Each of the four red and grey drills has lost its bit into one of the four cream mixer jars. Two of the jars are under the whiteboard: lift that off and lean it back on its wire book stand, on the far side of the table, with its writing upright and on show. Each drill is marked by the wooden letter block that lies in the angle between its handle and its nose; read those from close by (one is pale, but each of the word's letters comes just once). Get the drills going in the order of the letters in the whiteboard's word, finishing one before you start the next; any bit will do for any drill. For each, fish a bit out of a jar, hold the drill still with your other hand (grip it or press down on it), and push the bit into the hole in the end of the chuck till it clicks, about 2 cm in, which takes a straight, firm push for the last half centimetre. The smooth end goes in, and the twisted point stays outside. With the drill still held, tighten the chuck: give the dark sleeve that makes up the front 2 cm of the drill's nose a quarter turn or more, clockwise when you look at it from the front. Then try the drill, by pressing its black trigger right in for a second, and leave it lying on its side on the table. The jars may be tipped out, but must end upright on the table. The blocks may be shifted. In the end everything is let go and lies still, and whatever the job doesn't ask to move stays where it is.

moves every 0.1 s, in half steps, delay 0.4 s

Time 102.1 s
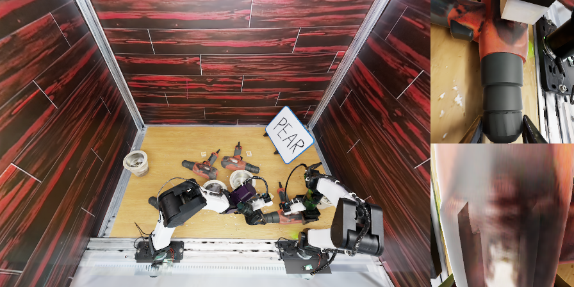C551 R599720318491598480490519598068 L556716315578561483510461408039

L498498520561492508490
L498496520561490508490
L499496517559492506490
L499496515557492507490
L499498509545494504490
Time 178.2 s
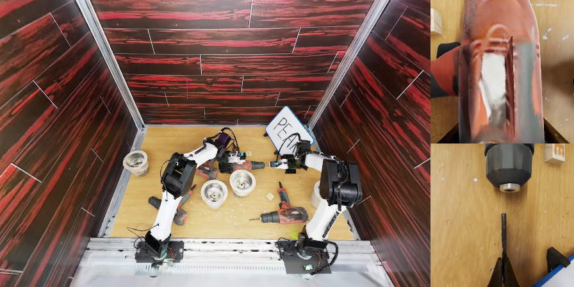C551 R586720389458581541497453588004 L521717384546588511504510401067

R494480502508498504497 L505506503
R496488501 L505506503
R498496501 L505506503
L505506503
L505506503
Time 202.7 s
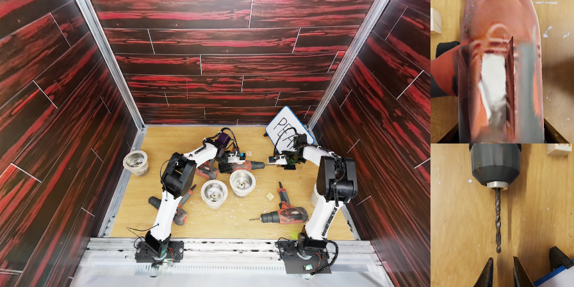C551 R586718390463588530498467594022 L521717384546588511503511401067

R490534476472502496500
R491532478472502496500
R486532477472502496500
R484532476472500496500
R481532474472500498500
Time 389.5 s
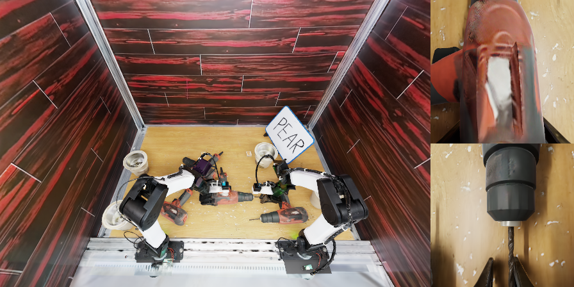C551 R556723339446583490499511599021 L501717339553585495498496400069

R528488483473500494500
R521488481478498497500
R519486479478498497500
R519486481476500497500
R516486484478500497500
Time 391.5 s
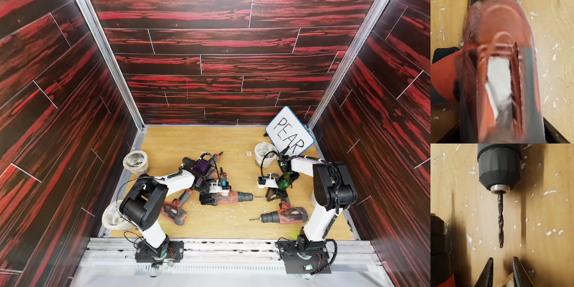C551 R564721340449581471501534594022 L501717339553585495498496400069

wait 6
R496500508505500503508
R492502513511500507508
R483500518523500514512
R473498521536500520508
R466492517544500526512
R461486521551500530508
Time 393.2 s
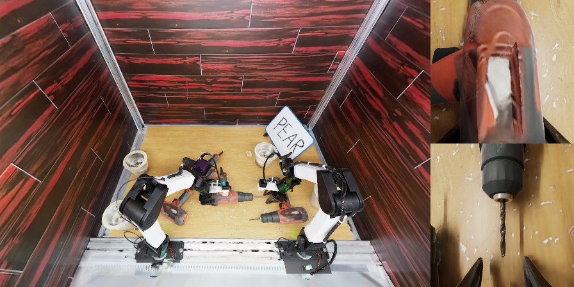C551 R561722340441579486499517598046 L501717339553585495498496400069

R452468534562498537508
R453466530560498536508
R453464530560498536500
R458470520549500528500
R463480510536502522500
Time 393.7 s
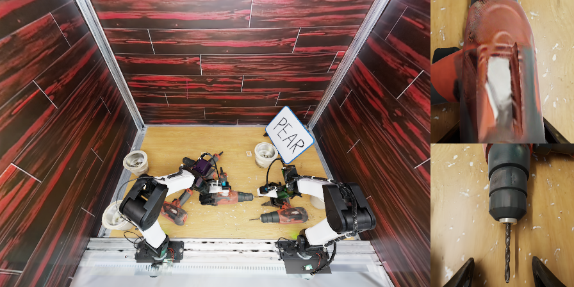C551 R555721341428569507497487599064 L501717339553585495498496400069

R466486507523502514500
R468490506513504508500
R471492507508504504500
R473492509507504502500
R479494507505504503500
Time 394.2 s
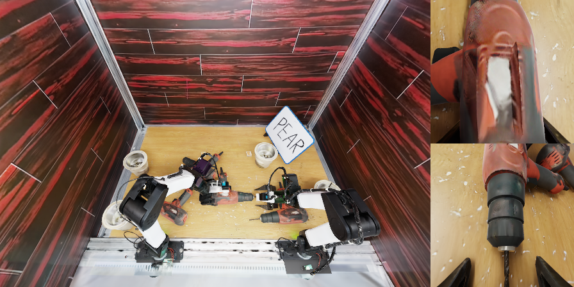C551 R548719341418553522500462593070 L501717339553585495498496400069

R483496505505504503500
R489496506505504503500
R494496506505504503500
R495496506505504503500
R497496505505504503500
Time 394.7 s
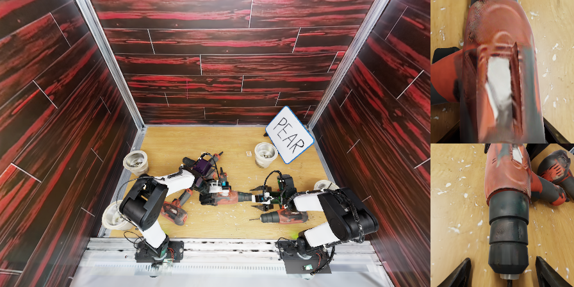C551 R543719341417551522499460592070 L501717339553585495498496400069

R497496503505504503500
R497496503
R497496503504502501460
R499496504503502501460
R499496504502502499474
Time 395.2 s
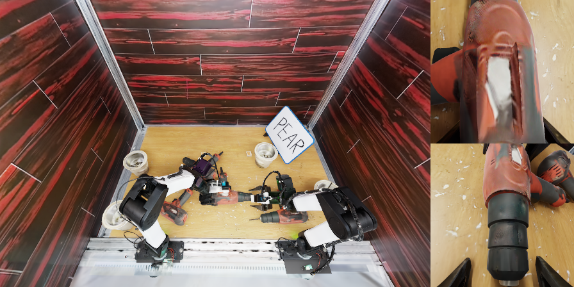C551 R542719341417551522500460592070 L501717339553585495498496400069

R500498500500500500488
R500498500500500500488
R500498500500500500488
R500502494492500501490
R502506487485500500490
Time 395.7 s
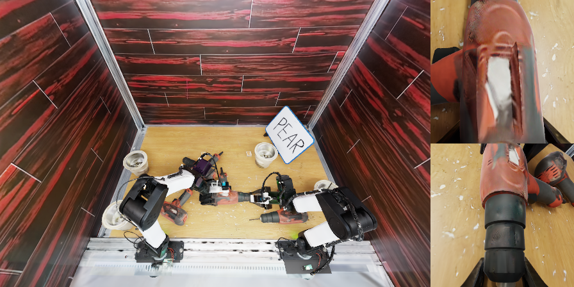C551 R542719342417550524501458591039 L501717339553585495497496400069

R503508482472500498490
R503510478458500499490
R503508478447498498490
R502506479441498500490
R502504479439498500490
R502502479439500500490
R502500480439500500490
R502498480437500501490
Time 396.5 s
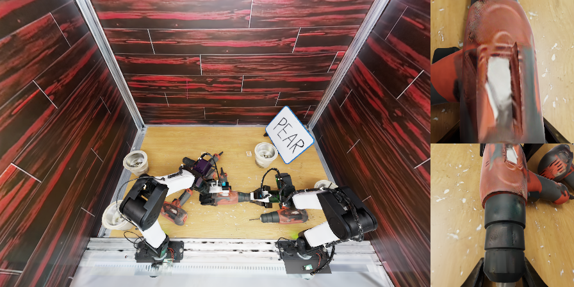C551 R542719341417553517501471596039 L501717339553585495497496400069

R502498480437500501490
R501496483437500501490
R501494483437502501490
R501492483437502499490
R500492487441502500490
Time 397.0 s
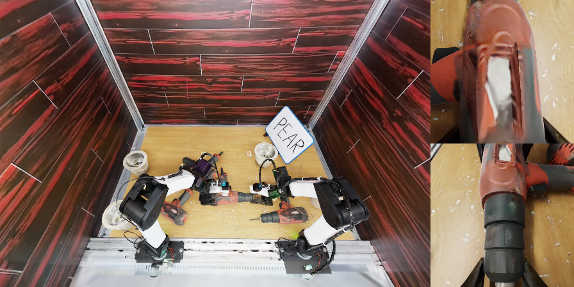C551 R542719340417556500500501600039 L501717339553585495497496400069

R501492491441502500490
R499494498452504501490
R499496504462504499490
R499496504475504500490
R500496506484504501490
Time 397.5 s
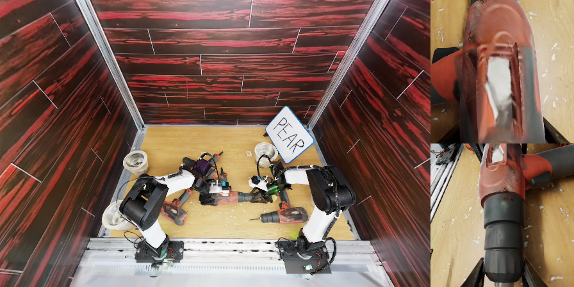C551 R542719339418554481500532595039 L501717339553585495497496400069

R498498507487504500490
R498498507490504501490
R498498507490504501490
R498498507492504501490
R498498507492504501490
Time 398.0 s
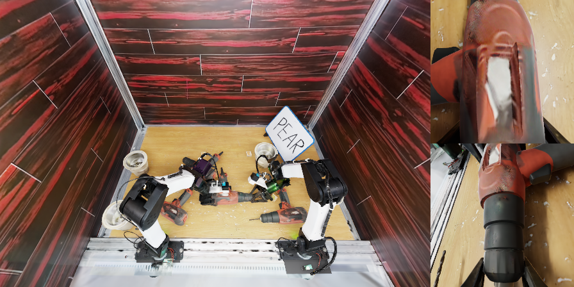C551 R542718339418550473499546589039 L501717339553585495497496400069

R498498507494504500490
R498498507494504500490
R498498507496504501490
R498498507496504501490
R498498507496504501490
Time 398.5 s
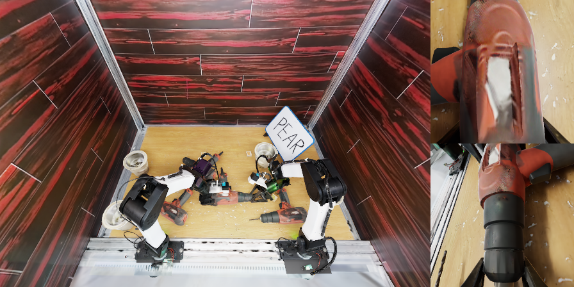C551 R542718339418550472499548588039 L501717339553585495497496400069

R498498507496504501490
R498498507496504501490
R498498507
R498498507496504501526
R498498507496504501526
R499500509505502503520
R499500504511498503500
R499500504526498502500
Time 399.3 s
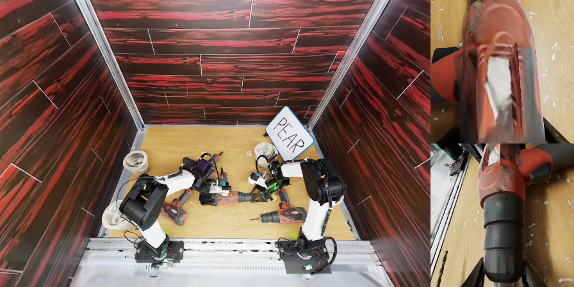C551 R542718339418550472500549587042 L501717339553585495497496400069

R502500506539496502500
R503498503551496501500
R504494505556496499500
R502492506561496500505
R501490508563494499505
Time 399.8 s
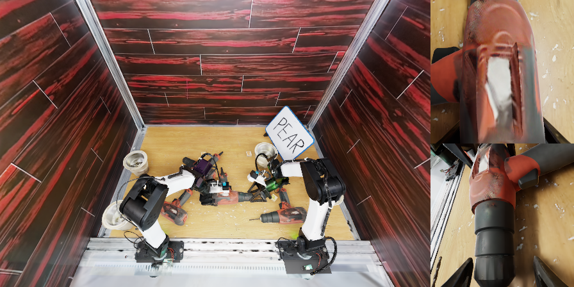C551 R541719341417550476503548588065 L501717339552585495497496400069

R501494508565494498500
R499494511566496498500
R500494513566496498500
R499494517566498498500
R500494519568498497500
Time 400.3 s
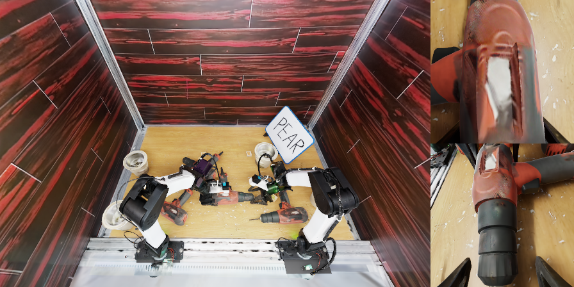C551 R541718341416554491504522598070 L501717339552585495497496400069

R499494517568498497500
R500492515568498497500
R500492515566498498500
R502492512554498498500
R501494508543496497500
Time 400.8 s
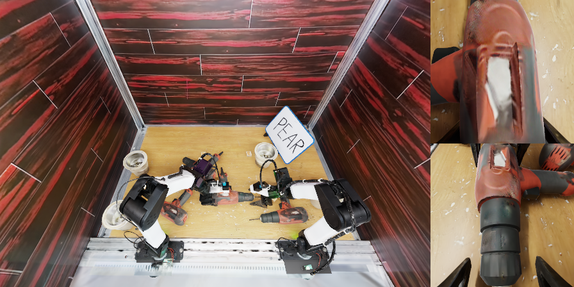C551 R541718341416554508503491600070 L501717339552585495497496400069

R502494506536496495500
R503494501530496495500
R503494501523496495500
R503494503522496495500
R503496501520496496500
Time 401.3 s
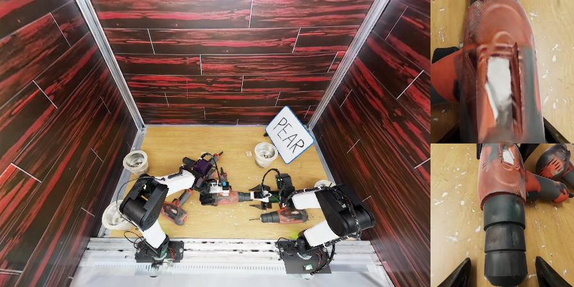C551 R542719341416551519504470595070 L501717339552585495497496400069

R503496501520496496500
R502498499517496495500
R502498499515496495500
R501496502511498496500
R503500501506498498500
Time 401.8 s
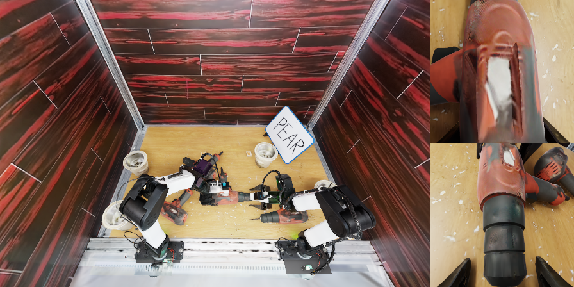C551 R541719341416550522504466594070 L501717339552585495497496400069

hold
hold
hold
hold
R501502497496502499500
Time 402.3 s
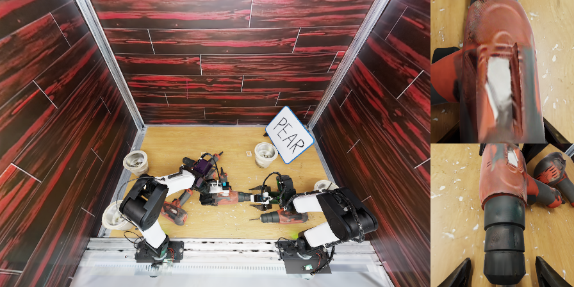C551 R542719342417550524501458591070 L501717339552585495497496400069

R503504497495502497500
R501498497498502494500
R500492500
R498490501
R498494501
R499496503
R497496503
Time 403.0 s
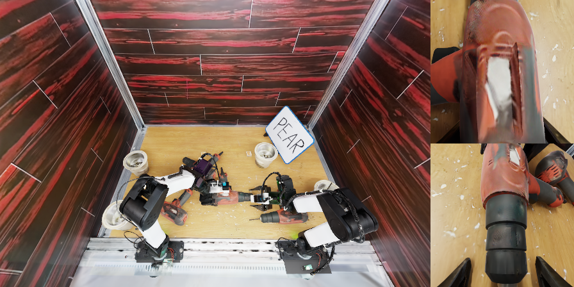C551 R542719341417551525501458591070 L501717339552585495497496400069

R497494505502500499460
R495492506502500499460
R497494505502500499475
R497496503502500499488
R497496503503500501488
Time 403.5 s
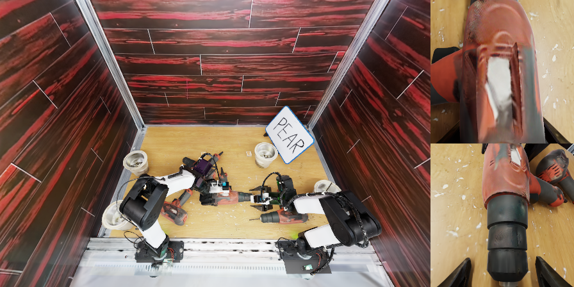C551 R542718341418552525501458591061 L501717339553585495497496400069

R497496503503500501488
R499500498496500501490
R499504492489498499490
R500506487477500499490
R503508482464500499490
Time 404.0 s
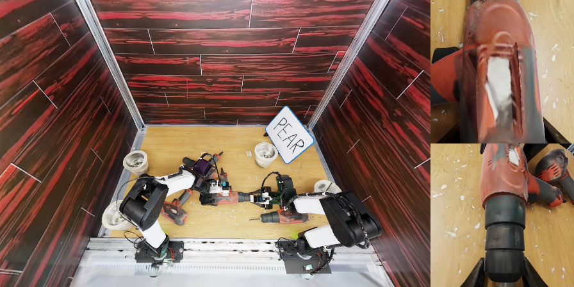C551 R542718341419553525501458591039 L501717339553585495497496400069

R503506484454500500490
R506506486448502502490
R503506484444502503490
R503504482442502504490
R503502482440502504490
R503502484440502502490
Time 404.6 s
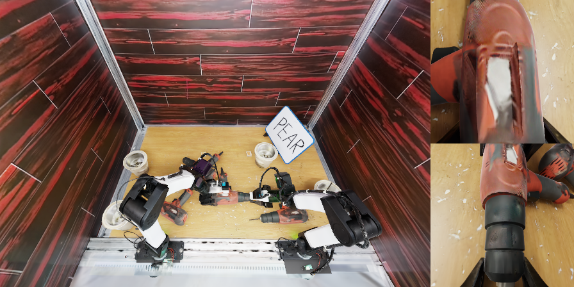C551 R542718341419557518501471596039 L501717339553585495496496400069

R503500484440504502490
R503498482440504504490
R503498484440504504490
R501496485439506505490
R502496487440506504490
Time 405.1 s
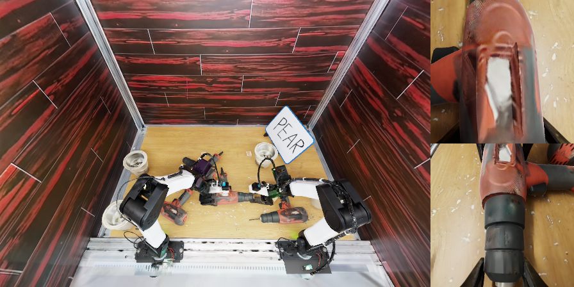C551 R542718340420559500500501600039 L501717339553585495496497400069

R501496489442506504490
R501498496451508503490
R501500502459508503490
R501500502472508503490
R501500502478508503490
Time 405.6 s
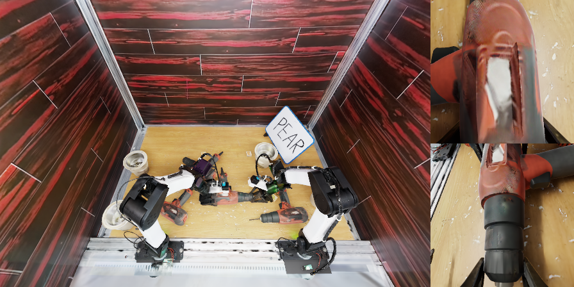C551 R542718339420557482500531595039 L501717339553585495496497400069

R501500502484508503490
R499500504487508504490
R499500504487508504490
R499500504489508504490
R499500504489508504490
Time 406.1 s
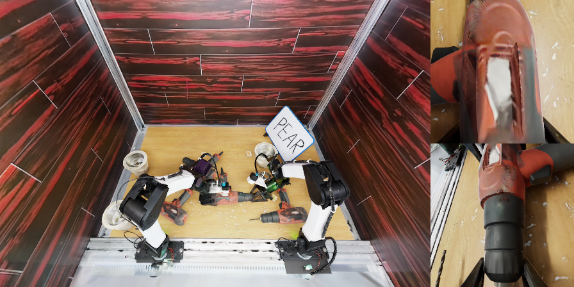C551 R542717339420554474500544590039 L501717339553585495496497400069

R501500504490508503490
R499500504490508503490
R499500504492508502490
R501500504492508502490
R501500502494506502490
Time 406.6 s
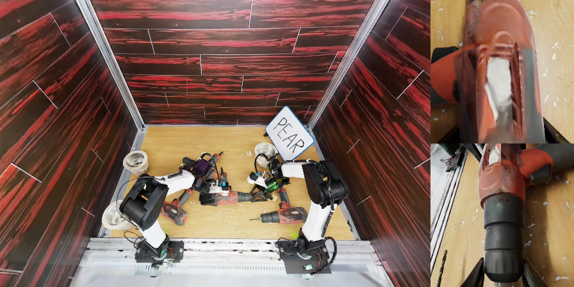C551 R542717339420554473500546589039 L501717339553585495496497400069

R501500502496506501490
hold
hold
R500500500502500499522 L500500500501500502490
R500500500506496498522
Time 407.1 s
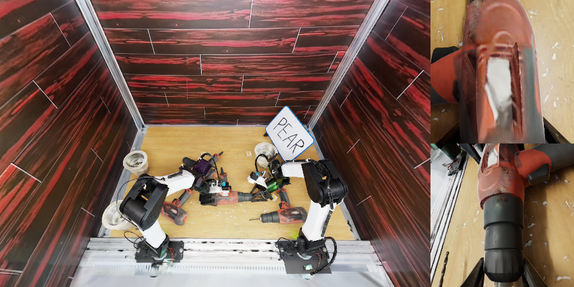C551 R542717339419552473501548588039 L501717339552585495496497400069

R501500496508492498516
R500500487508488498500 L496502499
R503496482506488498500 L497502497
R505492477505486496500 L499502496
R512478479503486497509
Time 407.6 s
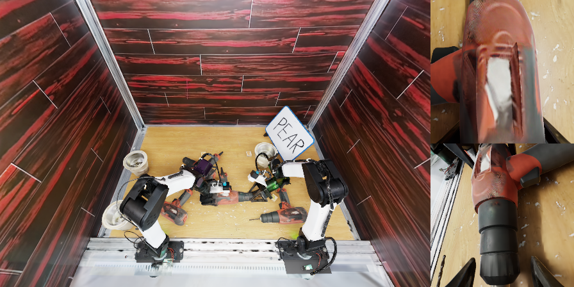C551 R542718341418552475505549587060 L501717339552586496498496400069

R517462482501484497509
R529440485501484497514
R538426480503482497510
R543422478505484494505 L501500502503504497490
R545424475506486492500 L502498506505504496490
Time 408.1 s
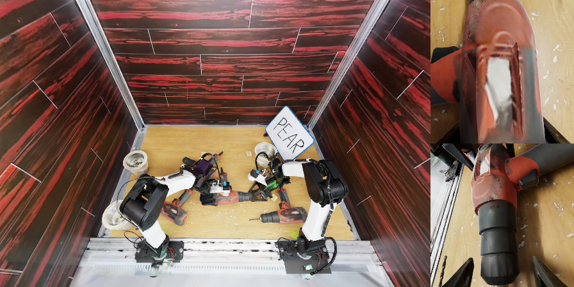C551 R542716342418551475506550586066 L501717339552586496498496400069

R538442475506490487500 L507492515506504494490
R532462475503492484500 L512488524510504491490
R524478476503492482500 L517480534513504488490
R521486479500494481500 L522474543517504486490
R521488481502496479500 L530466554520504483490
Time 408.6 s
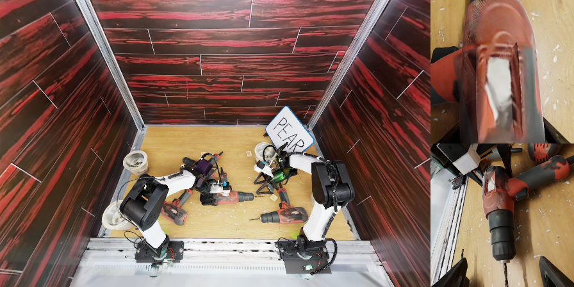C551 R548704347417551478508550586078 L501717339552586496498496400069

R522486483502498479500 L537460564525502479490
R523486486501500477500 L542452573529502478490
R522488489500500475500 L547446582532502475490
R527490491499504471500 L551444589534502475490
R530490495500508466500 L555440594535502472490
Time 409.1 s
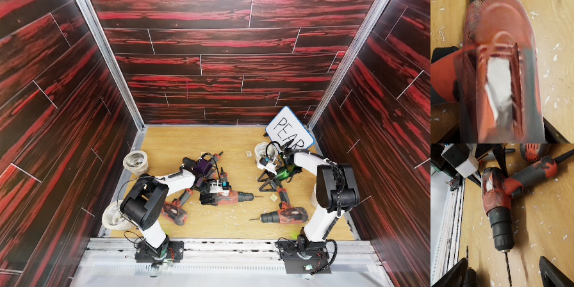C551 R551701348419556482516551585078 L501717340552585495497496400069

R536488501498516461500 L559438594533502473490
R540484508499520456500 L563436593533502473490
R543484511500522454500 L567436592533504473490
R546484513499524452500 L568436589533504473490
R545484511499526452500 L572434588533504473490
